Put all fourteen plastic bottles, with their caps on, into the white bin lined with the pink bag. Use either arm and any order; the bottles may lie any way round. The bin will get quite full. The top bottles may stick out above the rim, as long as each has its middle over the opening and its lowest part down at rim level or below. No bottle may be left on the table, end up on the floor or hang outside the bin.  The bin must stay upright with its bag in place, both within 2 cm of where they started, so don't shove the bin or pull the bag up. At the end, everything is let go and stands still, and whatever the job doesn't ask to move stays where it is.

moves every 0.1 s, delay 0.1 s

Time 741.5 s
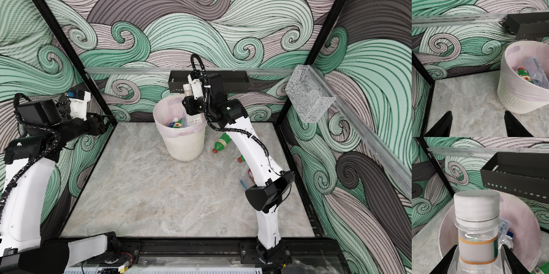C550 R476602387442539571581520555049 L400602363517540590598500481064

R472482528510504517500
R472489524508504516500
R478484517508503514500
R479488514506503513500
R479493513505503513500
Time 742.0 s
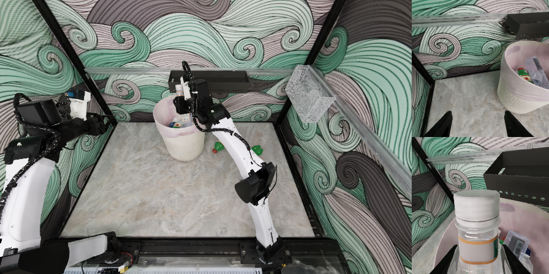C550 R466610396440535572580528553049 L400602363517540590598500481064

R476499513504503513500
R481495511504502511500
R481502511502502510500
R481504511501502510500
R480504511501502511500
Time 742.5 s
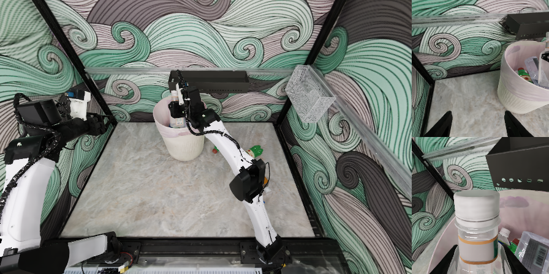C550 R459620399440536571579535550049 L400602363517540590598500481064

R477508510500501511500
R476511509499501511500
R479506508500501511514
R482500507501501511500
R488488505503501510509
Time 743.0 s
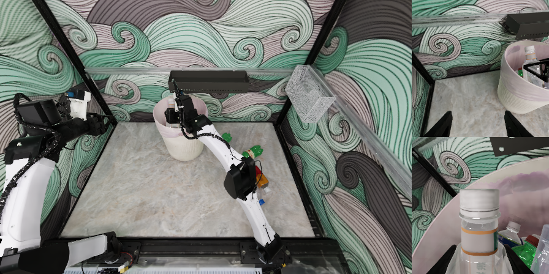C550 R452634402439540568578542546062 L400602363517540590598500481064

R493480504505501509500
R500468502506501508500
R506460501507502508500
R515448500508504508500
R521436496508505508500
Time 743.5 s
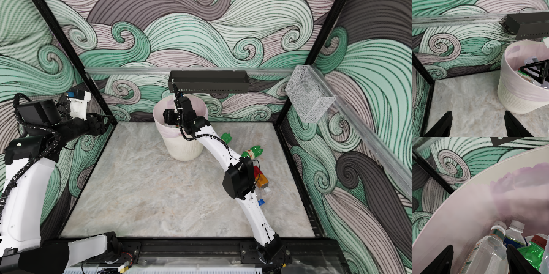C550 R451635402438539568578544545062 L400602363517540590598500481064

R528428495509507508500
R526428495509506508500
R521429495511505509500
R522427494511506509500
R518436494510505508500
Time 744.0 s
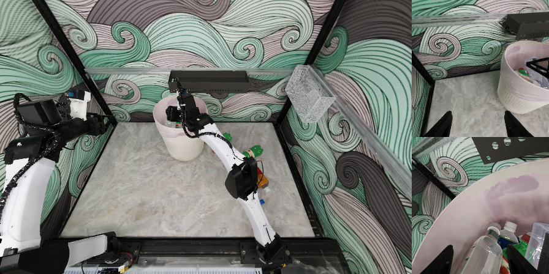C550 R456629402441539570579545542062 L400602363517540590598500481064

R517443495509505507500
R514446496509504507500
R513447496509503508500
R512446496509503508500
R512446496510503508500
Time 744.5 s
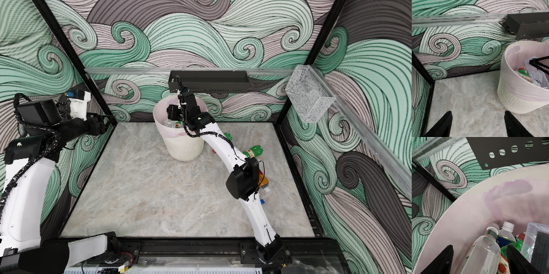C550 R457627402442539571580545540062 L400602363517540590598500481064

R510449496509503508500
R506459496508502506500
R502476499505501504500
R498497502
R497512504
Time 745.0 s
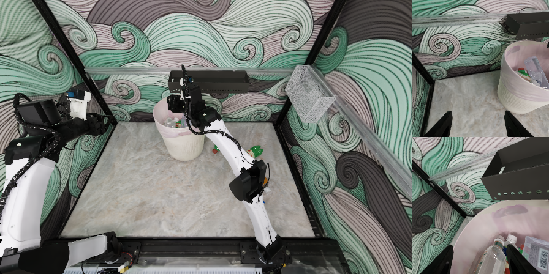C550 R461610400441527576577547543062 L400602363517540590598500481064

R497516504
R497515504
R497515504
R497515504
R497515504
R497514503
R498511502
R499507501
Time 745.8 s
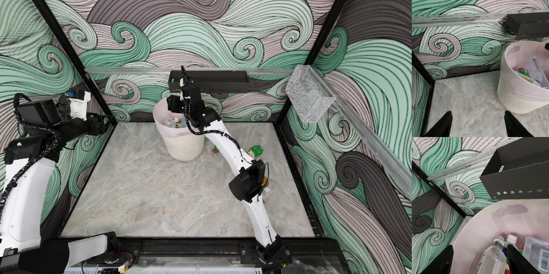C550 R460613401442529576578547542062 L400602363517540590598500481064

R499503500
R499503500
R499503500
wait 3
R512493499500503499500
R524484498501507498500
R538479498500510496500
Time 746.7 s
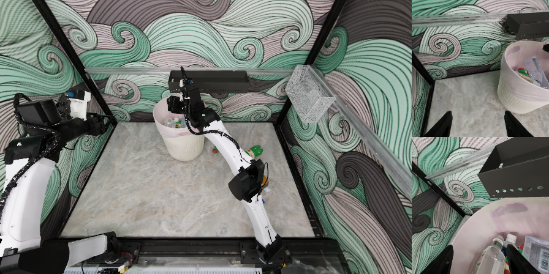C550 R461615401443530576579546541062 L400602363517540590598500481064

R550471496500513496500
R546464492502511498500
R549459489502511498500
R551463487501511498500
R548471489499510498500
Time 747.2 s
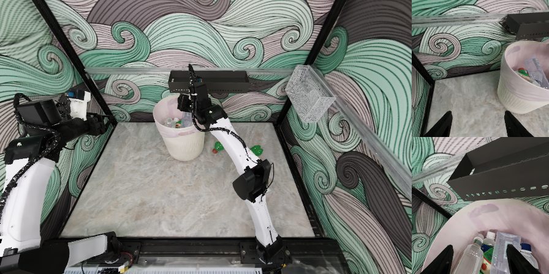C550 R475613403455536582586543528062 L400602363517540590598500481064

R551481490497511497533
R551488489495511497532
R553492488493511497517
R542488487496509499500
R541489486496509499500
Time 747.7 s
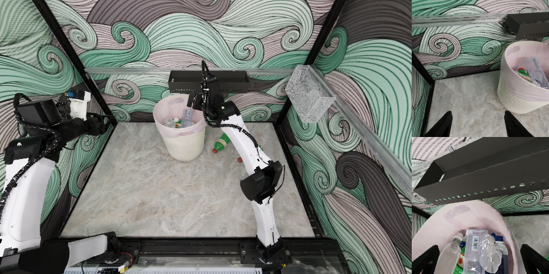C550 R492616404468546583591540513094 L400602363517540590598500481064

R542493484494509499500
R546495484493510499500
R540492486495509500500
R539497485494510500500
R537501483493511500500
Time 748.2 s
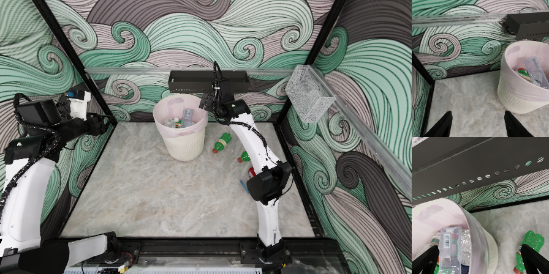C550 R506621403478555581593538499094 L400602363517540590598500481064

R540506482492512499500
R534499484495510499500
R534500484494511499500
R534502483494512500500
R537508481492514499500
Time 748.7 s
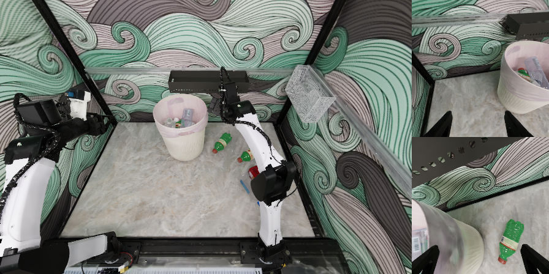C550 R517630402489565575592535484094 L400602363517540590598500481064

R540513480491516499500
R540514480491516499500
R537512480491516499500
R537512479491516499500
R536512479492517499500
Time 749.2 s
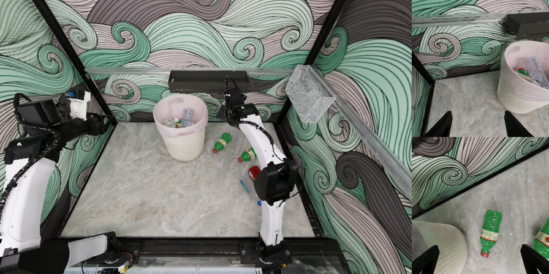C550 R530642398503575566588529463094 L400602363517540590598500481064

R533516479491516498500
R533518478490517498500
R533518478490518498500
R531521479490517498500
R532528478488518497500
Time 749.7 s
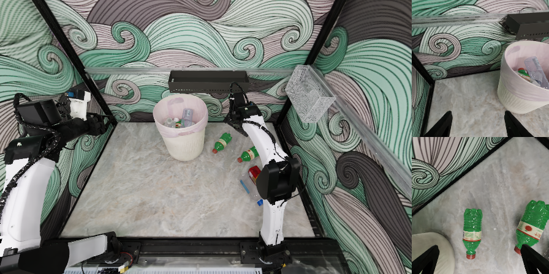C550 R540651394515582555579523444094 L400602363517540590598500481064

R532533477487519496500
R529533478487517496500
R529537477486517496500
R528534477487517496500
R526530478488516496500
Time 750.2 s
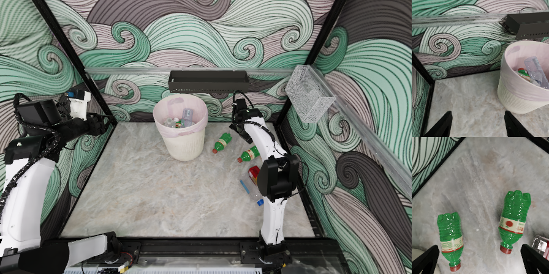C550 R549662389525588541567515427094 L400602363517540590598500481064

R523523479490513496500
R520520480491511496500
R517516481491509496500
R516515483492508496500
R515514483492507496500
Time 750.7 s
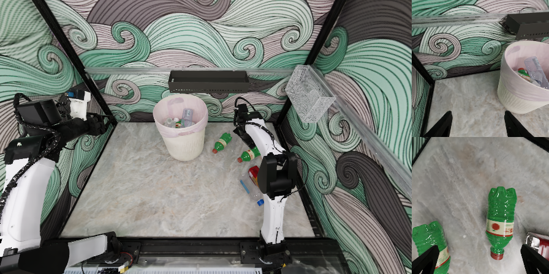C550 R554669386530590532558510419094 L400602363517540590598500481064

R514512483492507496500
R513511483492507496500
R513511483492506496500
R513511483492506496500
R512508484493505496500
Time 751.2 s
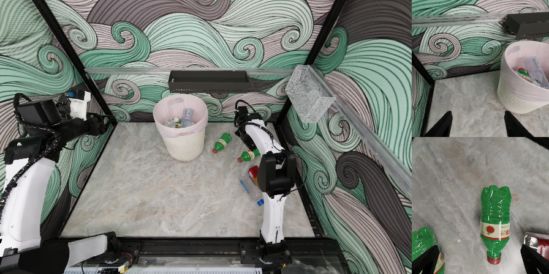C550 R556672385531591528554508416094 L400602363517540590598500481064

R511507485493504496500
R509506485493503496500
R509505486493502496500
R509505486493502496500
R509504486493502496500
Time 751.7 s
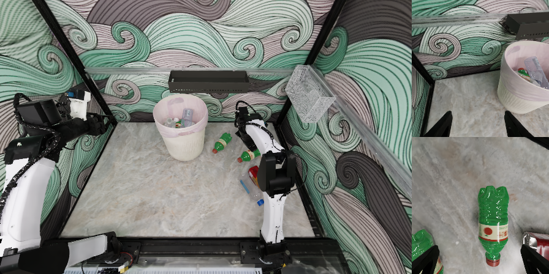C550 R557673384532591526552506415094 L400602363517540590598500481064

R507503488494502497500
R505502491496501498500
R502501495
hold
hold
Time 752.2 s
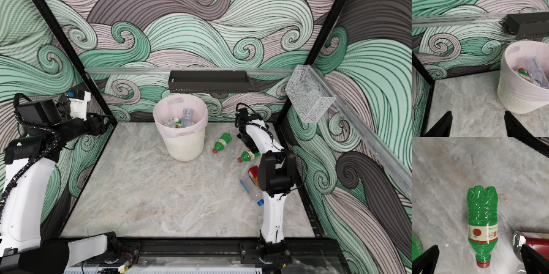C550 R559674381535591521551500414094 L400602363517540590598500481064

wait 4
R499498501
R503511503
R507523504
R511535505
R513538509
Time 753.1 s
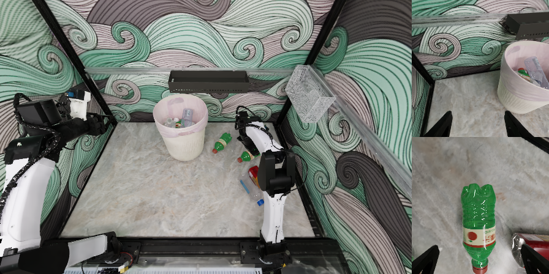C550 R561681379536592518550497413094 L400602363517540590598500481064

R510531513504498500500
R507531516504498501500
R506533517504497501500
R505532514503497501500
R504529512502497501500
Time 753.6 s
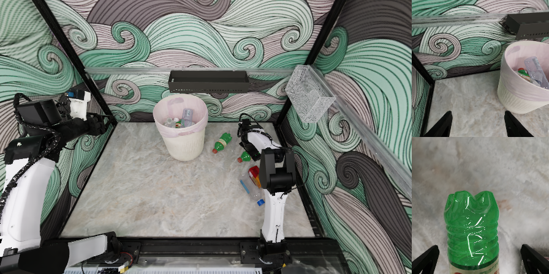C550 R565694381537591519549498413094 L400602363517540590598500481064

R501517511502497501500
R498508510503497501500
R497503508502497501500
R497503505
R497502505
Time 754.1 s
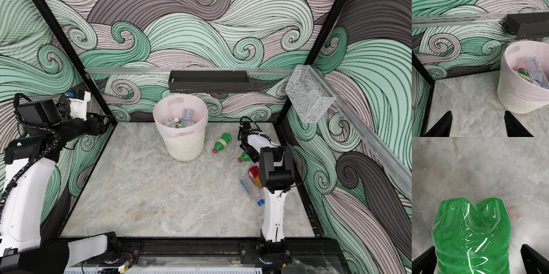C550 R566698382536591520549500413094 L400602363517540590598500481064

R497502504
R498502503500498501460
R498503502500499501460
R498503502500499501474
R498503501500499501489
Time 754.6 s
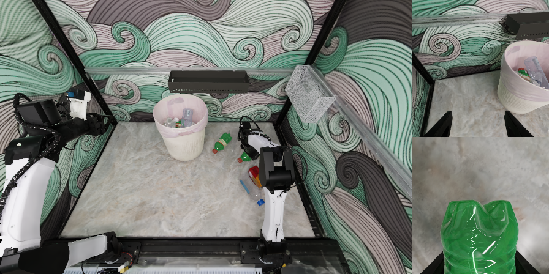C550 R566698383536591521551500414061 L400602363517540590598500481064

R498502501500500501490
R498503501500500501490
R498495500
R497487499
R496473498
R496458498
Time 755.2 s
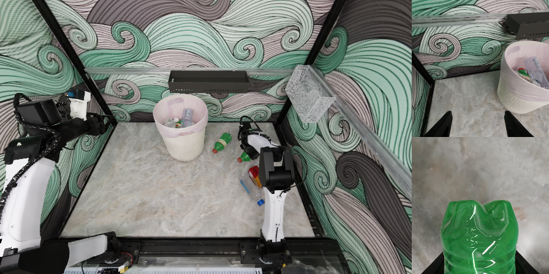C550 R565697383535591521551500414060 L400602363517540590598500481064

R497461498
R499469497
R499478494
R499480495
R499479498
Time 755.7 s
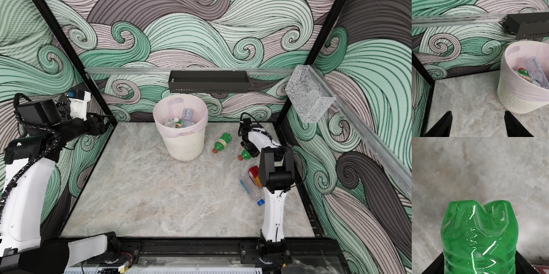C550 R565692383535592519551498414060 L400602363517540590598500481064

R499479499503501500490
R499479500504501500490
R499480502504501500490
R499485502504501500490
R500493502
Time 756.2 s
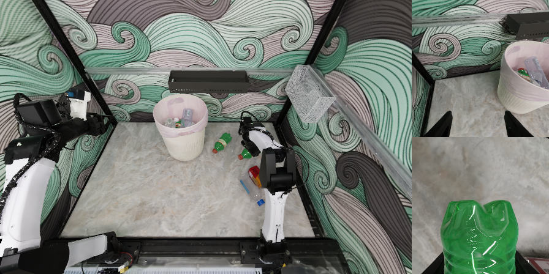C550 R565687383535591521551501414060 L400602363517540590598500481064

hold
R501505499
R501505499
R501505499
R501505499
R501505499
R501504499
R501504499
R501504499
R501504499
R501503500
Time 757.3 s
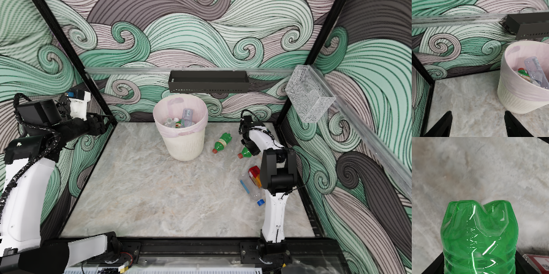C550 R565687383535591521550501414060 L400602363517540590598500481064

R501502501
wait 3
R493488506503495501507
R485474512506491503500
R475455519511485505500
R467437525515481507500
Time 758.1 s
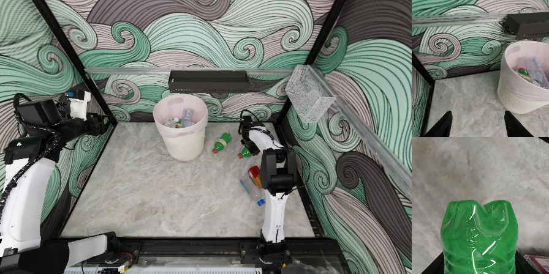C550 R563686384534591524554502416060 L400602363517540590598500481064

R462422527520478509500
R471434521517483508500
R470436519516483508500
R466437519516481508500
R459431520518478509500
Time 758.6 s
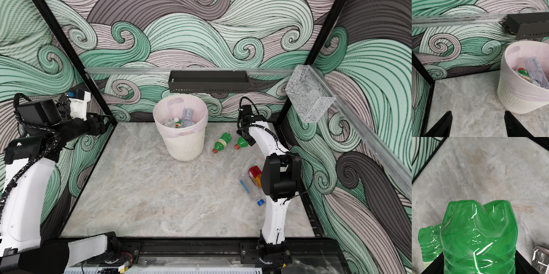C550 R553667392522587544568519429061 L400602363517540590598500481064

R453422518521477510500
R464434513518482509500
R464430513520482509500
R461428513521482509500
R453419514524479509500
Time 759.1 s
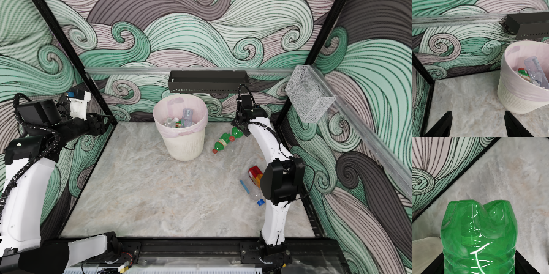C550 R541650397506581559578534447061 L400602363517540590598500481064

R461430511521483508500
R460425508522483509500
R458422507523483509500
R466431506521486508500
R459427505523485508500
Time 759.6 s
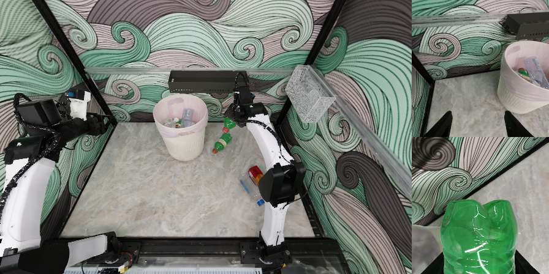C550 R528633400490568572582547467061 L400602363517540590598500481064

R455425503523484509500
R464432502521486508500
R458427502523486508500
R455431501523485508500
R449428500524485509500
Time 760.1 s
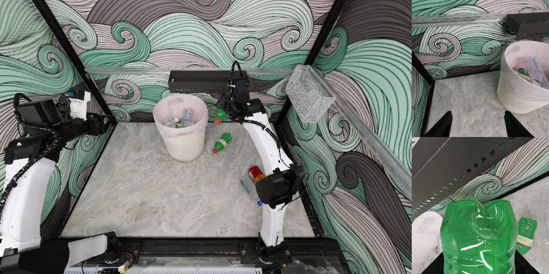C550 R515617400477555580582556485061 L400602363517540590598500481064

R445431502525485509500
R447449505521486507500
R450464508517487506500
R450478511515488505500
R449484511514489504500
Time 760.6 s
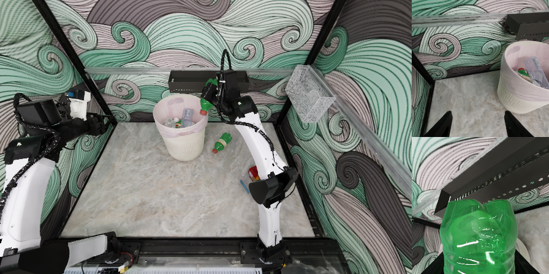C550 R497603401463538585578562506061 L400602363517540590598500481064

R462483508512491504500
R463484508512491504500
R463486508513491504500
R460487509513491504500
R457496509512490503500
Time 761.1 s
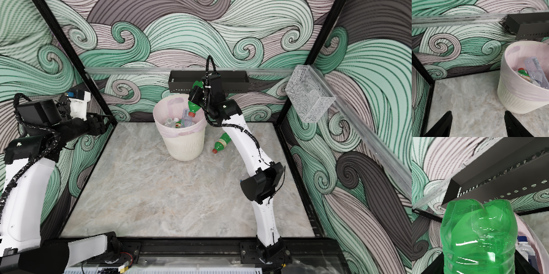C550 R483608404456534583577563515061 L400602363517540590598500481064

R455504508510490501500
R458507508509491501500
R462510508508491500500
R465512508507491500500
R469509507507491500500
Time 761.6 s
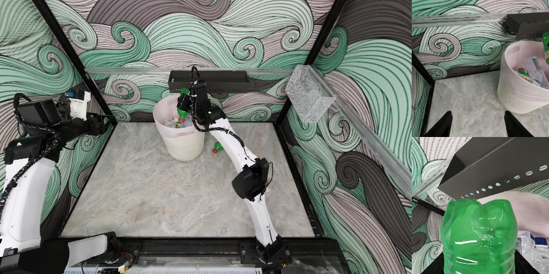C550 R469621406451537579578560520061 L400602363517540590598500481064

R472511507507491499500
R473512506506491499500
R477508506506491500514
R480506506506491501500
R485494505507492502509
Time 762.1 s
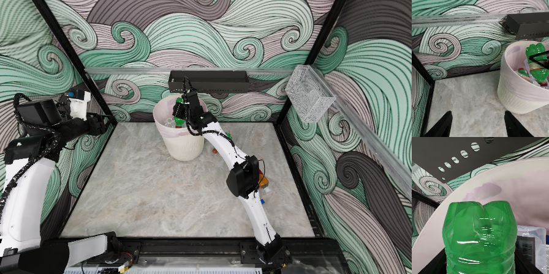C550 R463634408450542576580556522073 L400602363517540590598500481064

R489486503507494503500
R496473500508496503500
R502460499510497504500
R510440494513499505500
R516421489516501506500
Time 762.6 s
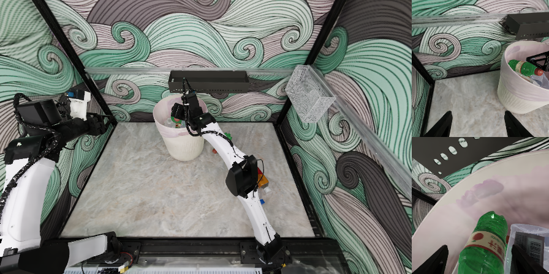C550 R463634409450541576580555523073 L400602363517540590598500481064

R515422488515500506500
R513429489514499506500
R516431488513501505500
R520432488513503504500
R518440490512502504500
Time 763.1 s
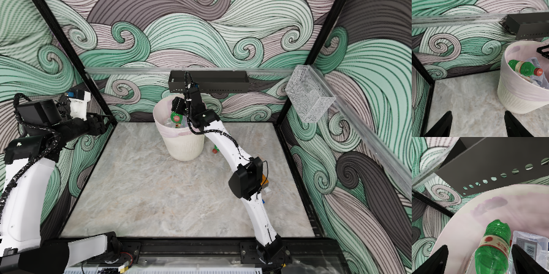C550 R466622406452535580580555525073 L400602363517540590598500481064

R515442490511500504500
R511448491511499505500
R509455493510499504500
R507459493509498504500
R506460493509498504500
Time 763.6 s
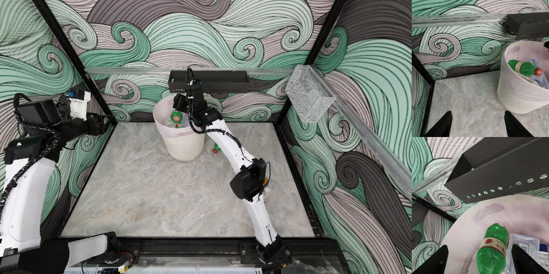C550 R469616406453532582580554525073 L400602363517540590598500481064

R505463494508498504500
R502470495507498503500
R499482498505498503500
R497494500502498501500
R497502501
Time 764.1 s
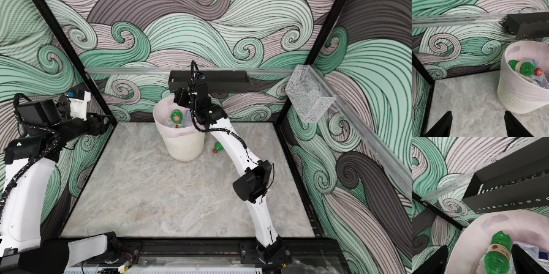C550 R471606404451524584578555530073 L400602363517540590598500481064

R498505501
R499506502
R499508502
R499508502
R499508502
R499508502
R499509502
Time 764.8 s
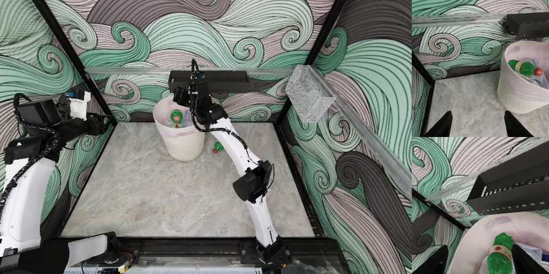C550 R470604404450523584577555531073 L400602363517540590598500481064

R499511503
R499511503
R499510503
R499509503
R499506502
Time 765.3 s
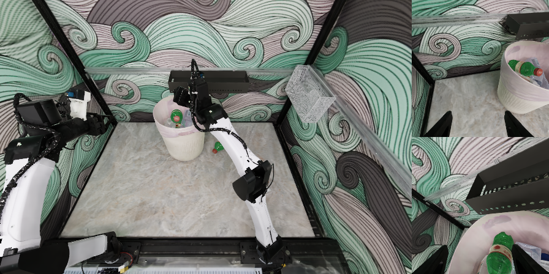C550 R470606404451525583578555530073 L400602363517540590598500481064

R500502501
hold
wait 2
R511494497499503501500
R523488495498505501500
R537490494495507500500
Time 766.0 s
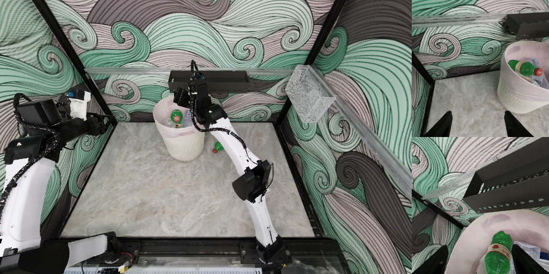C550 R471607405452526583579554529073 L400602363517540590598500481064

R547489492493509500500
R553488490491511501500
R553487488492511502500
R547490487492510501500
R544499487491510501521
